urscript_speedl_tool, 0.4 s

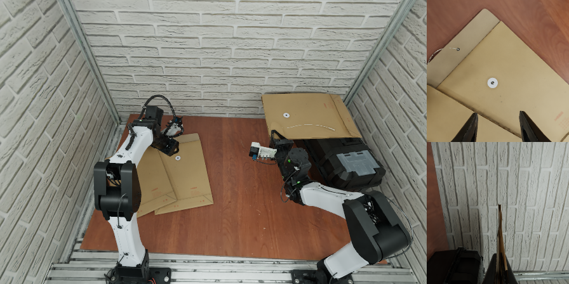R 238 648 568, -14 -3 99, -2 -100 -3, 4. L -166 764 584, 27 89 36, 82 -1 -57, 48. Camera 889, 1 78 63, 100 -1 0

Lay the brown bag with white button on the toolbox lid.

speedl(in_tool([-0.111, -0.002, -0.014, 0.00, -0.02, 0.03]), a=5) # right
rq_move(255) # right
speedl(in_tool([-0.051, -0.024, 0.054, -0.14, 0.00, 0.24]), a=5) # left
rq_move(125) # left
